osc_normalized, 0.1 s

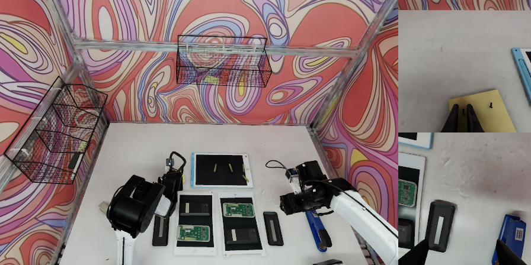R 238 -265 116, 23 4 -97, 17 -99 0, 80. L 434 199 22, 88 6 -48, 5 -100 -3, 9. Camera -87 114 894, 66 -4 -75, -3 -100 3

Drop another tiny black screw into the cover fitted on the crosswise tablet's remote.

[0.000, 0.000, 0.000, 0.000, 0.000, 0.000, -0.76, -0.005, 0.001, -0.006, 0.000, 0.000, 0.000, 0.80]
